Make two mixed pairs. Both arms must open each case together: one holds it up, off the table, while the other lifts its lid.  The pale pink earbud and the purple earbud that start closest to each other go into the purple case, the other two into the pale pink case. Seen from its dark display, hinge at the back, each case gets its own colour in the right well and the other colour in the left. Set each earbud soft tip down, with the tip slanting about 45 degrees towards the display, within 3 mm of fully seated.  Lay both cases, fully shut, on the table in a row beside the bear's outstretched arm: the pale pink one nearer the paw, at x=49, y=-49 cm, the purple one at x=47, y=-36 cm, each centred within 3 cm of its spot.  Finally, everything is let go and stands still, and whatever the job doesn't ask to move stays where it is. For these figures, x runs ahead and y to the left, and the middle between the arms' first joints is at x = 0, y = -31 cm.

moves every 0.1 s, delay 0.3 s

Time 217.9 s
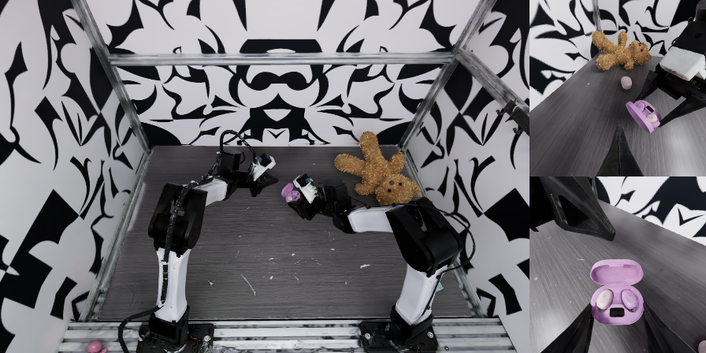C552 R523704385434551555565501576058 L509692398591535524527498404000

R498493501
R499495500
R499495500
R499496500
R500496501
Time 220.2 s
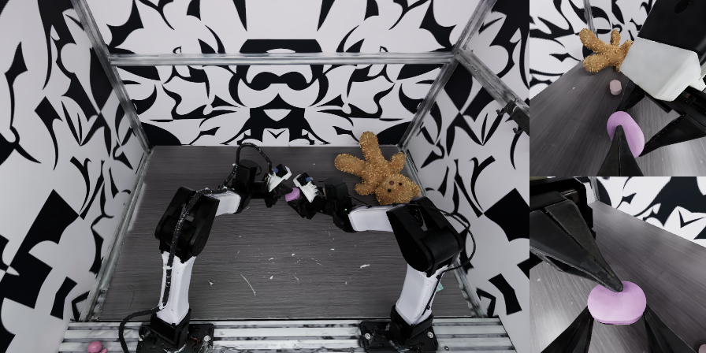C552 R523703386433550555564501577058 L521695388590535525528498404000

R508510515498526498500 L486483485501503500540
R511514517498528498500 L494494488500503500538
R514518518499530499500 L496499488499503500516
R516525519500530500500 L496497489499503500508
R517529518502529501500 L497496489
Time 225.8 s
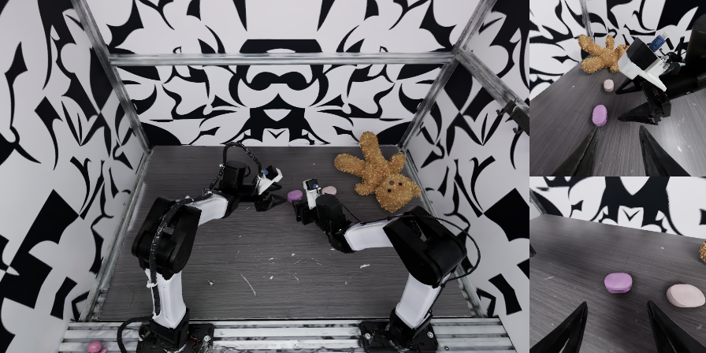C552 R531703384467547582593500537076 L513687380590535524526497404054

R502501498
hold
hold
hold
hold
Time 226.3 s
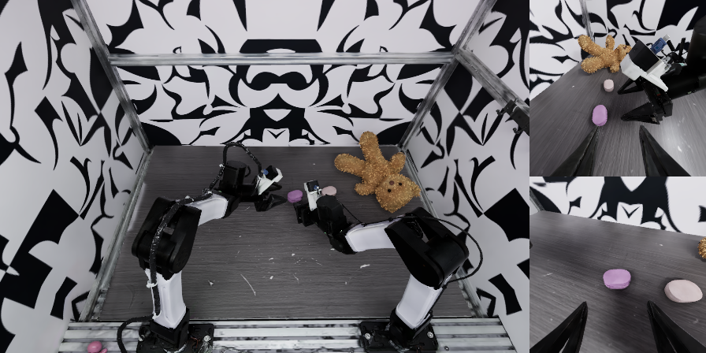C552 R532704383468548581593500537076 L513687380590535524526497404054

R497501505499500499495 L489495495496497503500
R495502512498500499495 L479491490491495507500
R492502518497500499494 L474495487489493509500
R490502524497499499494 L474503488489492510500
R490509523496499498494 L483513492491494508500
R492517520494498497494 L490519496492496507500
R496518514494498497494 L495516499495497505500
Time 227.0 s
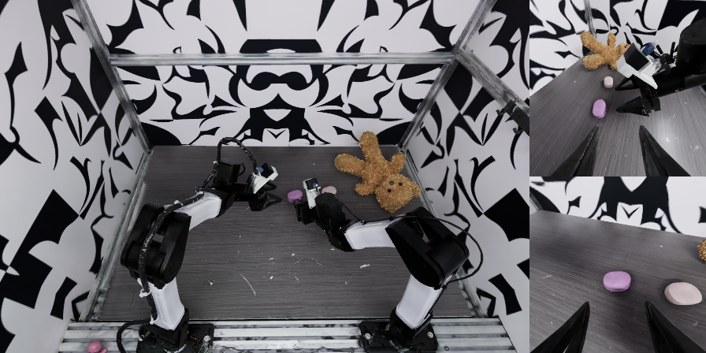C552 R532703384469549581593499536070 L509683378589539524529493405054

R497516514495499498494 L497511502497498504500
R496515514496498498494 L498509503499498503500
R495514515496498499494 L498508503499498503500
R497514513496498499494 L498507504499498502500
R498514512497499499494 L498507504499498502500
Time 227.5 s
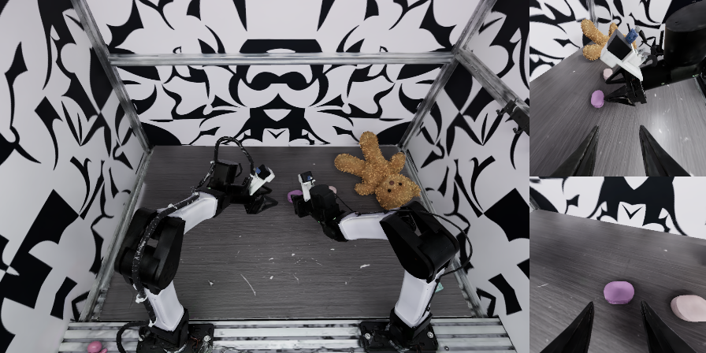C552 R528703390469552580593499537058 L505684375586545524533488406054

R497515511498499499494 L499507504499498502500
R496517512498499499494 L499507504499498502500
R497516512498499499494 L499507504499498502500
R497512511499499499494 L499507503
R498508510499499500494 L499506504
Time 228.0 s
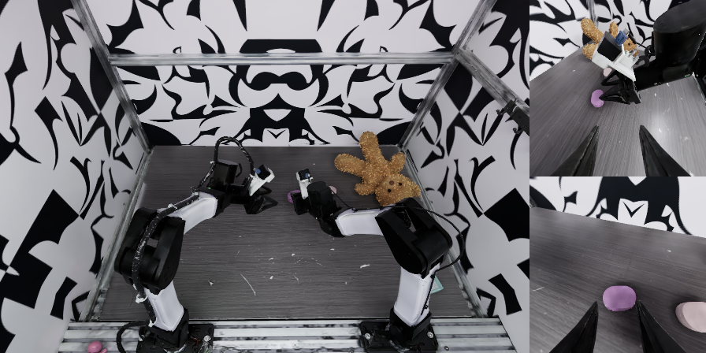C552 R527705393469553579593500537048 L505684375586546524533488406054

R499508509499499500494 L499506503
R499508508499499500494 L499506503
R499509508499499499494 L499506503
R499509507499499499494 L499506503
R499509507499499499494 L499506503
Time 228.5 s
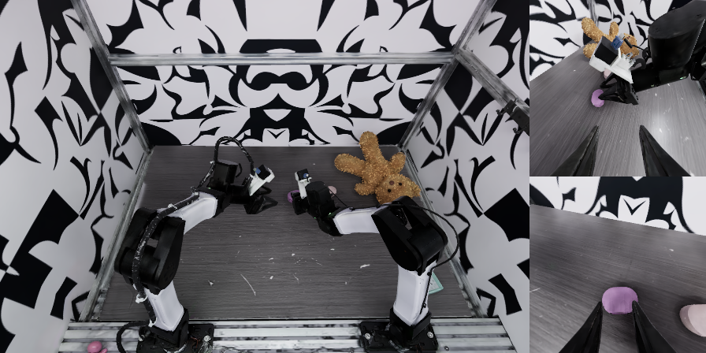C552 R526706394469554578593500537038 L505685375585546525533488406054

R499509507499499499494 L500506502
R499509507499499499494 L500505502
R499509507499499499494 L500505501
R500508506499499500494 L501504501
R500505504499499500494 L501504501
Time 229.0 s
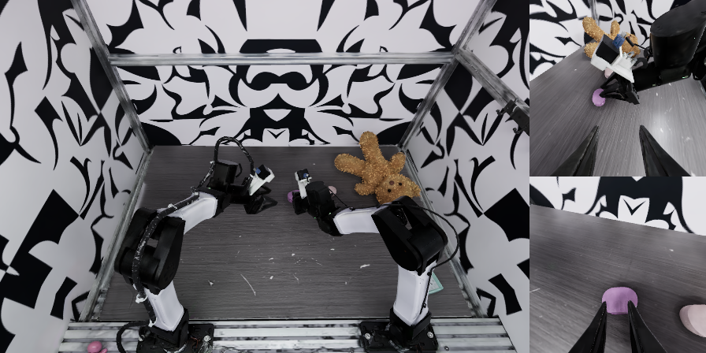C552 R526706394469554578593500537027 L505685375585546525534489407054

R499501502500499500494 L501504501
R498499502501499500494 L501504501
R498500501500499500494 L501504501
R498500501500499501495 L501504501
R499500501500499501495 L501502501
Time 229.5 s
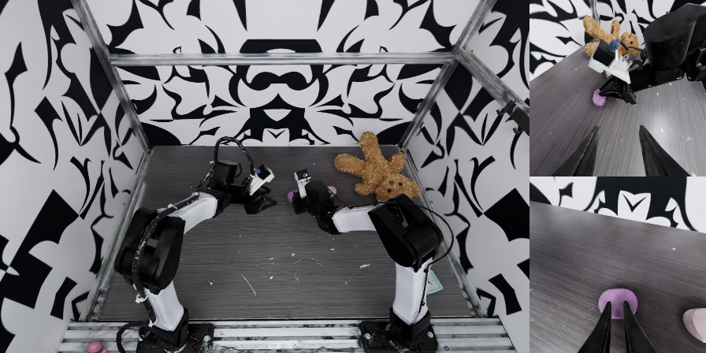C552 R527708396469555578593499537016 L504685376585547526534489407054

R499500501500499500495
R499500501500500500495
hold
hold
hold
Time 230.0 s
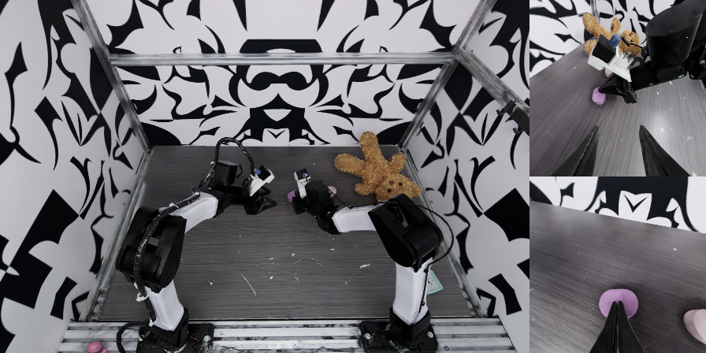C552 R526708396469555577593499538002 L504686376584548525535488407054

hold
hold
hold
hold
hold
hold
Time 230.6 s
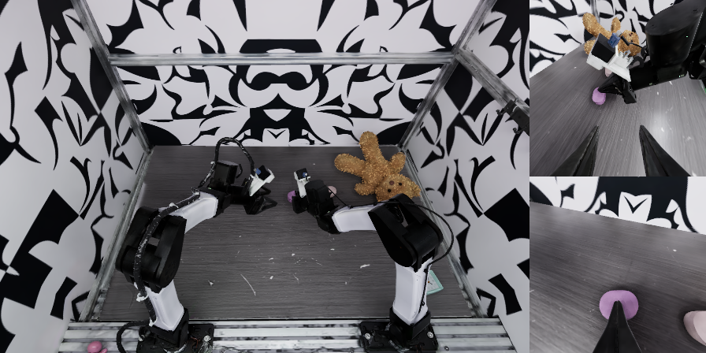C552 R526708396469555578593499538000 L504686376584547525535488407054

hold
R500504499
R501508498
R501512497
R501513496
R502512496
R503514494
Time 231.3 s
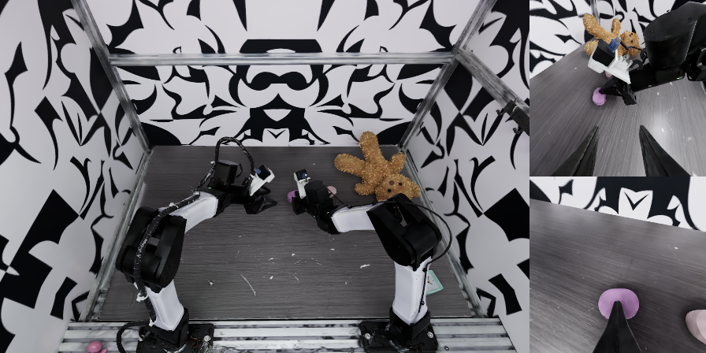C552 R526709396469556577593499538000 L504686376584547525535488407054

R504514493
R504513492
R504513491
R504513491
R504513491
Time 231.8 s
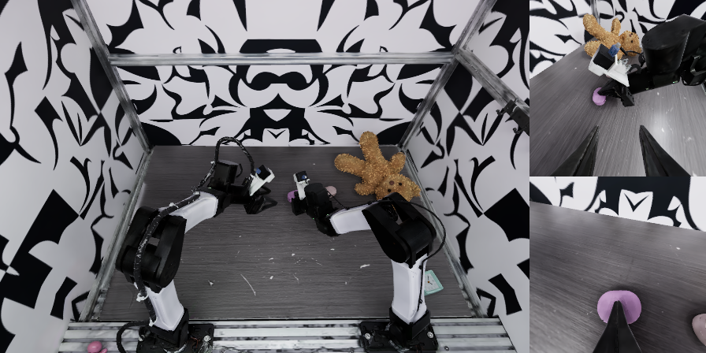C552 R526711397468553579593500538000 L504686376584547525535488407054

R505513491
R505513492
R505513492
R504503493500500500500
R503492495502500501500
R501481496504500502500
R500471498506500503500
R500472498505500503500
R501474498505500503500
R502480497504500502500
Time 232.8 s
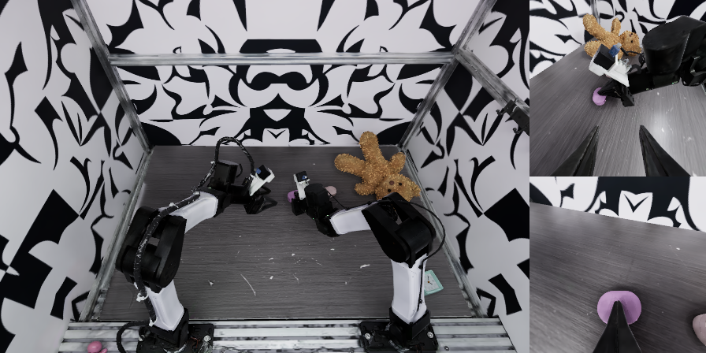C552 R526711397468553579593500538000 L504686376584547525535488407054

R502484496503500502500
R505485487503500502500
R509485478503500501500
R509484480503501501500
R508480483505501502500
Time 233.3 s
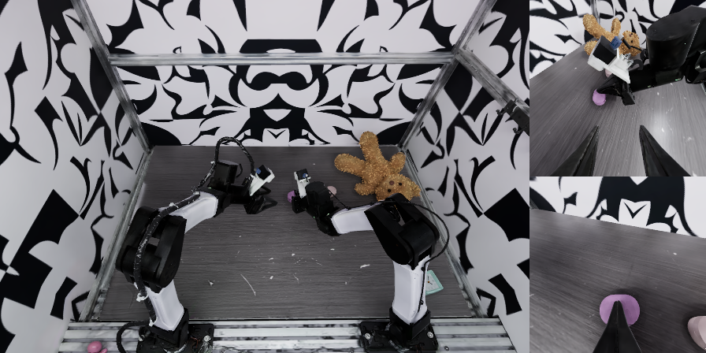C552 R526708397467551580593500538000 L504686376584547525535488407054

R505479484505501503500
R506482481505501502500
R504482486505501503500
R503481489505501503500
R503481490505501503500
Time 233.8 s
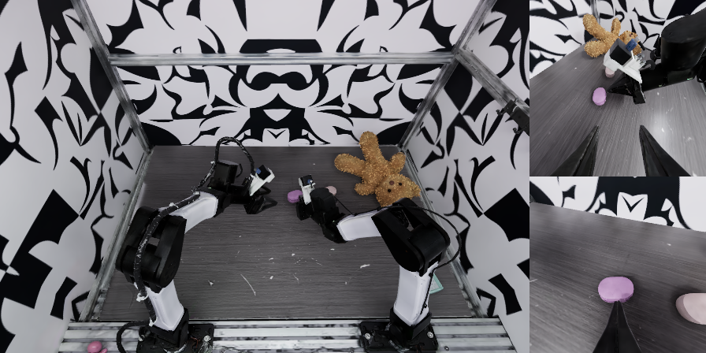C552 R530709390469553579593499537000 L504686376584547525535488407054

R503482489505501503500
R503482489505501503500
R503483489504501503500
R504483489504501503500
R503483491504501503500
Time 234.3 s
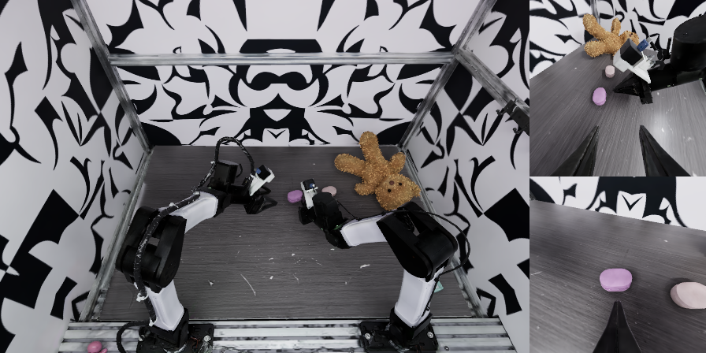C552 R531708386469553579593498537000 L504686376584547525535488407054

R502485493504501503500
R500486495504501503500
R500487495504501503500
R500487496504501503500
R501487496504501503500
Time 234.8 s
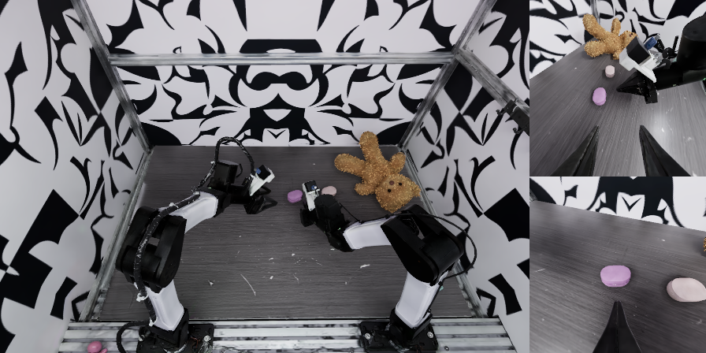C552 R532707384470552580593498537000 L504686376584547525535488407054

R501487496504501504500
R501487496504501504500
R500486496504501503500
R500486497504501503500
R500486497504501503500
R500486497504501503500
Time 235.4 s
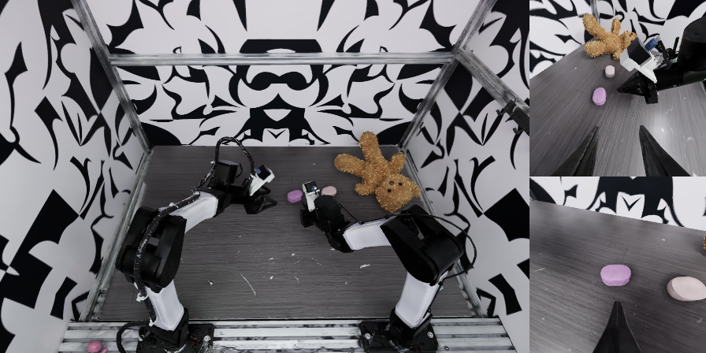C552 R532707384470552580593498537000 L504686376584547525535488407054

R500486497504501503500
R500486497504500503500
R500486497504500503500
R500486497504500503500
R500486497504500503500
R500486497504500503500
R499487497503500503500
R498491499502500503500
R499496499
hold
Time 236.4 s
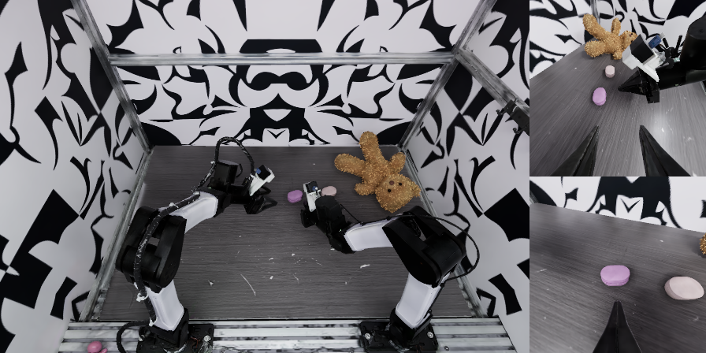C552 R533706383470551581593498536000 L504686376584547525535488407054

R499501498
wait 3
R496502507499500500500
R493504516497500499500
R489506525496500498500
R487511530494499498500
R489522525491499496500
R495528520490499495500
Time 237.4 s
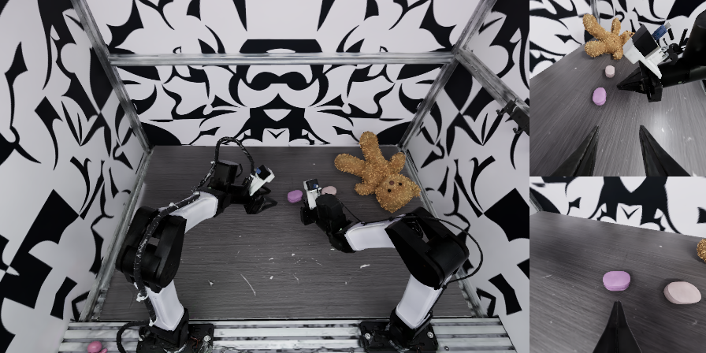C552 R531702385468548582593499536000 L504686376584547525535488407054

R499527514491499496500
R501526511493499496500
R501526509494499497500
R500523508495500497500
R501522506496500497500
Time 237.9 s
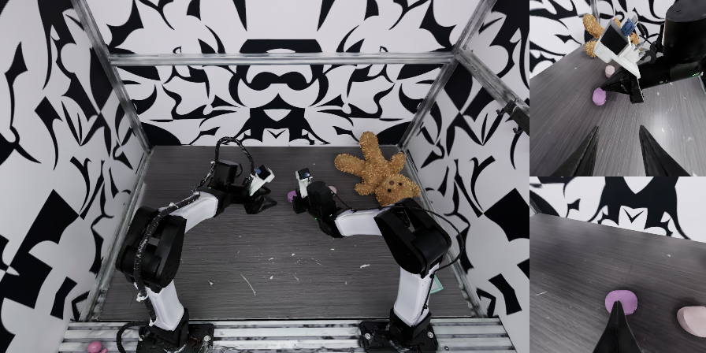C552 R526702394468550581593500537000 L504686376584547525535488407054

R502520505497500498500
R502520505497500498500
R502520505497500498500
R502519505
R502518505
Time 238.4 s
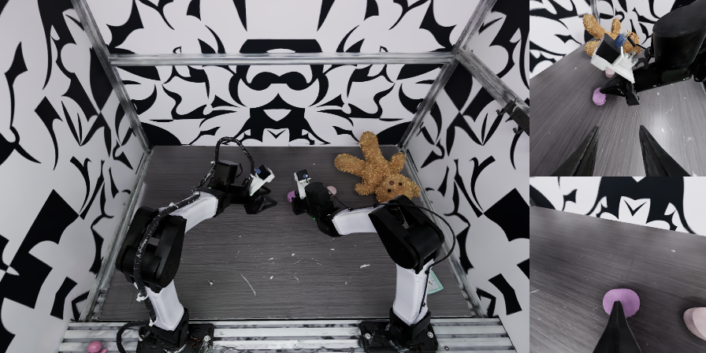C552 R526707395469553579593500537000 L504686376584547525535488407054

R502515505
R502514505
R502512504
R502513504
R502513504
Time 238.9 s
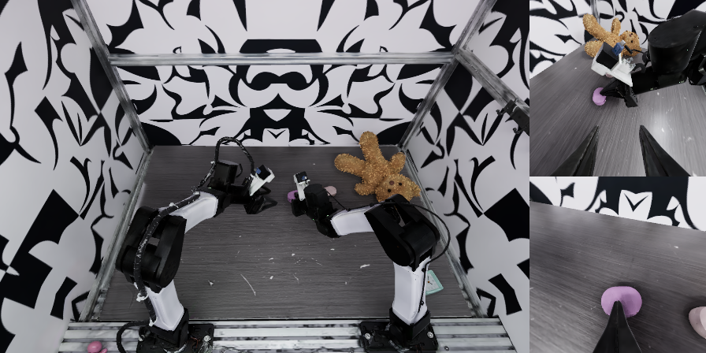C552 R526710395469554578593500537000 L504686376584547525535488407054

R503513504
R503514504
R503514504
R503514504
R503514503
R503513503
R502511503
R501508503
R501508503
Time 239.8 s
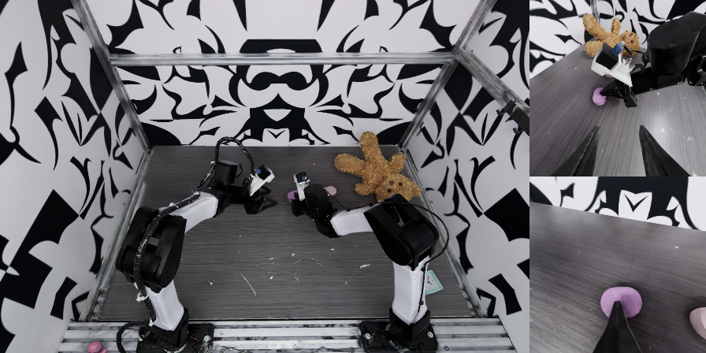C552 R526711395469554579593500537000 L504686376584547525535488407054

R501507503
R501507503
R501508503
R501508503
R501508503
R501508503
R501507503
R501507502
R502507501
R502507500
R502507500
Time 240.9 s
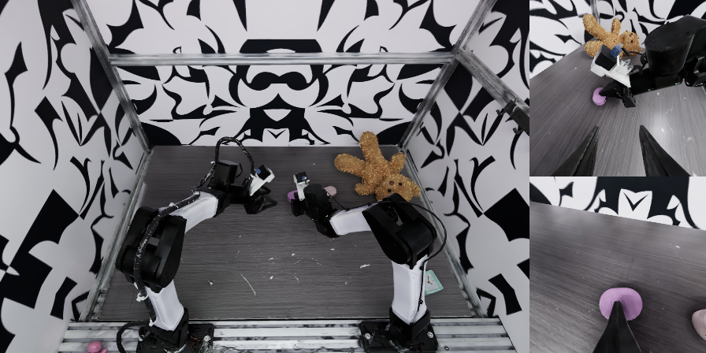C552 R526711396469553579593500537000 L504686376584547525535488407054

R502510499
R502513499
R502515499
R503518497
R503517496497499498500
R504517495496499497500
R504517494495499497500
R505517493495500497500
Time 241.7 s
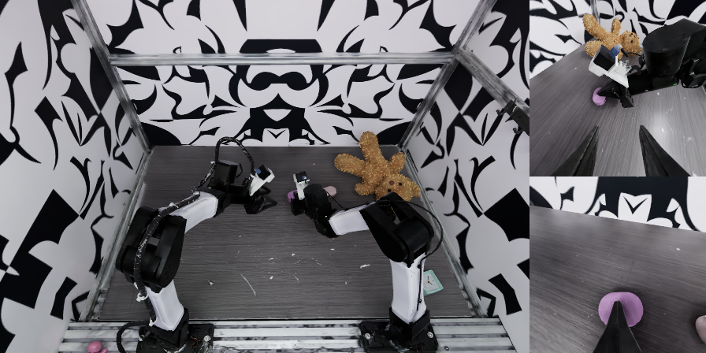C552 R525711397468551580593501537000 L504686376584547525535488407054

R504517493495500496500
R505517493495500496500
R505517493495500496500
R505517493495500496500
R505517493495500496500
R505517493495500496500
R505517493495500497500
R505517493495500497500
R505516493495500497500
R505516493495500497500
R505516493495500497500
R505516493495500497500
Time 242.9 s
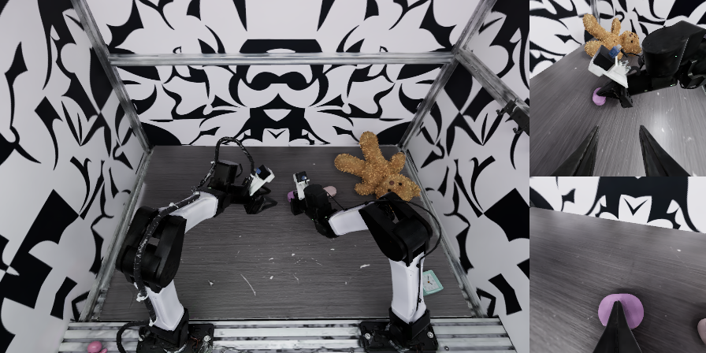C552 R525711398467550580593501537000 L504686376584547525535488407054

R505516493495500497500
R505516493495500497500
R506518491495500497500
R507520489495500497500
R507520489495500497500
R508522487494500496500
R509524485494500496500
R509524485493500496500
R510526484493500495500
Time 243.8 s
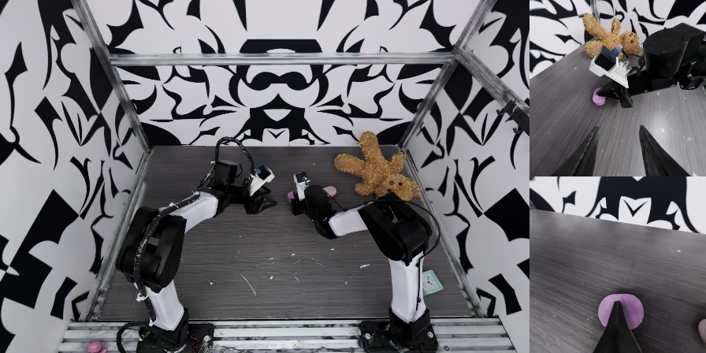C552 R525711398467548581593501537000 L504686376584547525535488407054

R510528483492500495500
R510529483492500495500
R509529484491500495500
R509529485491500494500
R509529485490500494500
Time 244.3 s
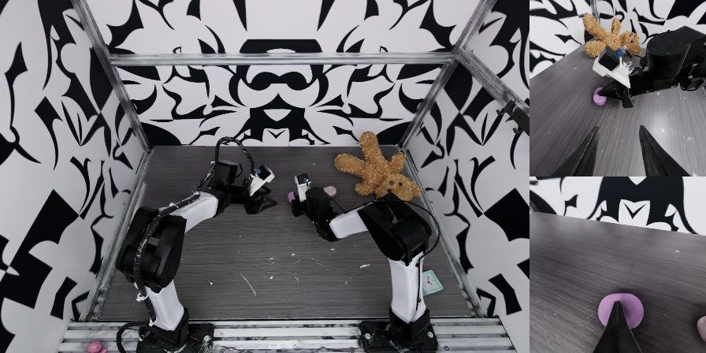C552 R525711397466546582593501537000 L504686376584547525535488407054

R509529485490500494500
R509529485490500494500
R509529485490500494500
R509529485490500494500
R509529485490500494500
R507522488490500494500
R506517491490500494500
R504511494490500494500
R502505496490500494500
R502496497493500495500
R501486497495500497500
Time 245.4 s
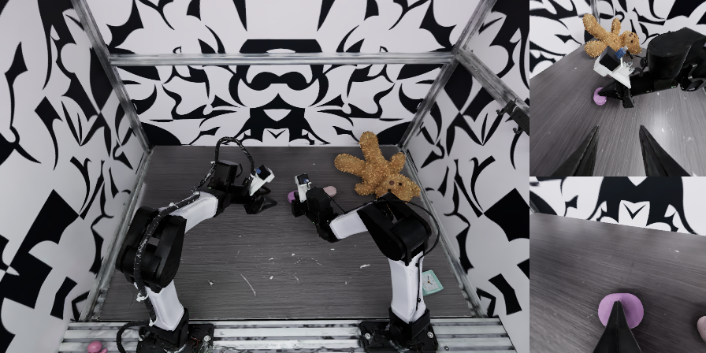C552 R525711397466546582593501537000 L504686376584547525535488407054

R501476498499500499500
R500465500502500501500
R499466501503500502500
R498466503505500503500
R501467495506500504500
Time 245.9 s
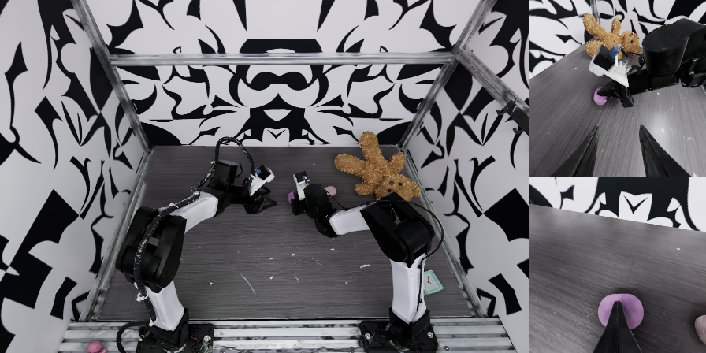C552 R526711397468552579593500537000 L504686376584547525535488407054

R505468486507500504500
R507469480507500504500
R506468481508501504500
R502465488510501505500
R498460497511501506500
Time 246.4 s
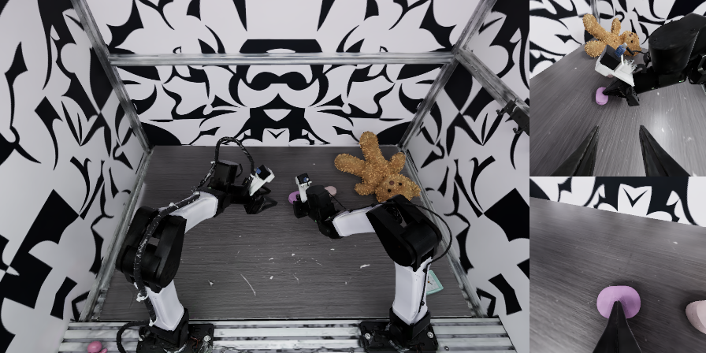C552 R528712392470556577593499537000 L504686376584547525535488407054

R494455501513501507500
R492453503514501508500
R493455501514501508500
R493455502514501508500
R493455503514501508500
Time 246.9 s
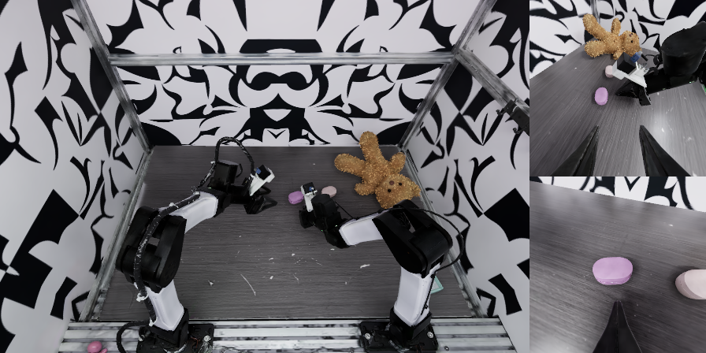C552 R533715384472560575593498537000 L504686376584547525535488407054

R492454503514501508500
R492454504514501508500
R491455507513500508500
R491456509513501509500
R490457510513501509500
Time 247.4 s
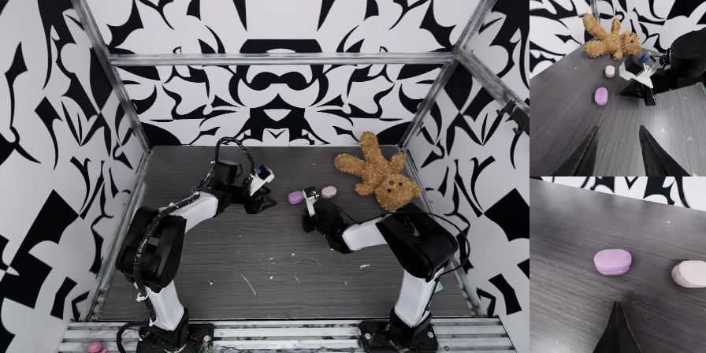C552 R535715381473560575593496537000 L504686376584547525535488407054

R490457510513501509500
R490457510513500509500
R490457510513500508500
R490457510513501508500
R490457510513501508500
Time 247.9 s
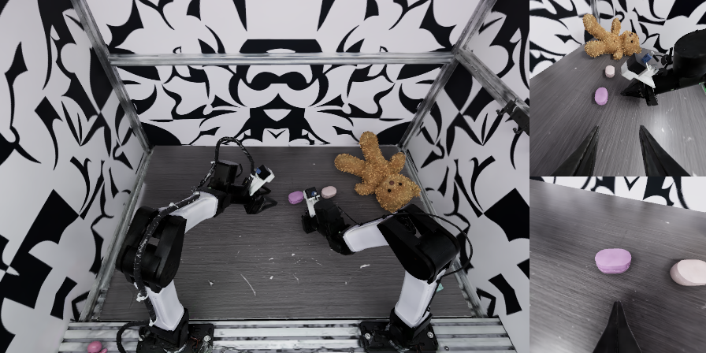C552 R535714380472560575593496537000 L504686376584547525535488407054

R490457510513501508500
R490457510512500508500
R490457510512500509500
R489457510512500509500
R490458510512500508500
R490458510512500508500
R490458510512500508500
R490458510512500508500
R490458510512500508500
R490462509511500508500
R492472507509500506500
